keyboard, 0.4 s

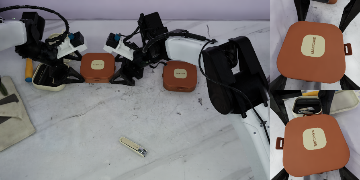R -65 683 584, -78 62 8, 13 3 99, 86. L -178 675 583, 72 68 10, 16 -2 -99, 90. Camera 724, -1 80 59, 100 1 0

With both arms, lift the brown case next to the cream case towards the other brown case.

R> d5 f12 w1 k1 e1 l1 x2 L> a4 f8 k1 q1 j1 x6
